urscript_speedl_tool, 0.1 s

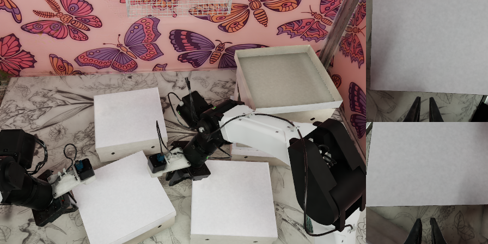R -17 713 388, -54 82 -21, -46 -7 89, 14. L -242 692 310, 39 90 19, 49 -3 -87, 14. Camera 803, 1 78 62, 100 -1 0

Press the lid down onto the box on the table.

speedl(in_tool([0.151, -0.115, 0.007, -0.56, -0.99, -0.94]), a=5) # right
rq_move(255) # right
speedl(in_tool([0.140, -0.045, 0.066, 0.51, -0.38, -0.30]), a=5) # left
rq_move(255) # left
